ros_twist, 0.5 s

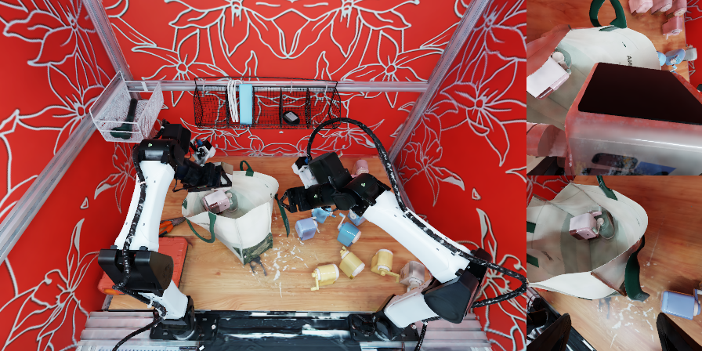R 291 -24 277, 40 53 -75, 44 -82 -35, 78. L 325 204 303, 26 -53 -80, -20 -84 49, 77. Camera -135 67 880, 65 0 -76, 0 -100 0

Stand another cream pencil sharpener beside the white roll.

right_twist: {linear: {x: 0.002, y: 0.073, z: 0.051}, angular: {x: 0.13, y: -0.02, z: -0.16}}
right_gripper: {position: 0.079}
left_twist: {linear: {x: 0.004, y: -0.013, z: -0.002}, angular: {x: -0.37, y: 0.42, z: 0.43}}
left_gripper: {position: 0.036}
